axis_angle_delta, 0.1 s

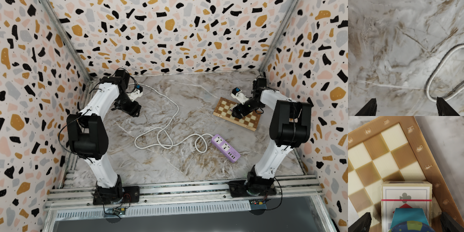R 395 -334 47, 31 20 -93, 53 -85 -1, 88. L 370 242 128, 13 -9 -99, -55 -83 0, 72. Camera -155 40 879, 54 -1 -84, -5 -100 -2

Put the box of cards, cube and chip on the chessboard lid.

right position: 0.0 -0.1 0.5; rotation: -0.63 0.78 -0.01 0.7; gripper: 8.8
left gripper: 7.3
